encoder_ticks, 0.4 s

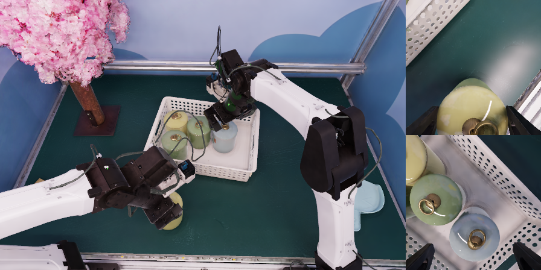R joints 29 119 109 -60 -2 -6, 420 -65 132, 27 19 -95, 58 -82 0, 93. L joints -54 70 47 -43 0 -1, 161 84 109, 25 -32 -91, -80 -60 0, 80. Camera -104 -6 751, 60 1 -80, 2 -100 0
2379,3401,3291,1370,2027,1977,93,1436,2845,2580,1562,2046,2040,80

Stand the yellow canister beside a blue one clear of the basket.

2375,3403,3291,1369,2024,1970,94,1428,2872,2522,1664,2047,2045,39
